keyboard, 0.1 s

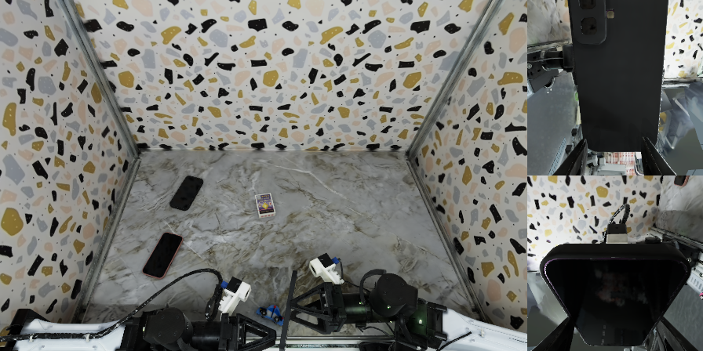R 76 632 182, -100 6 -2, 6 100 -1, 74. L 18 639 133, 100 -4 -1, -4 -100 -1, 45. Camera 889, 1 76 65, 100 -1 0

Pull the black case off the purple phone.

R> x25 L> r1
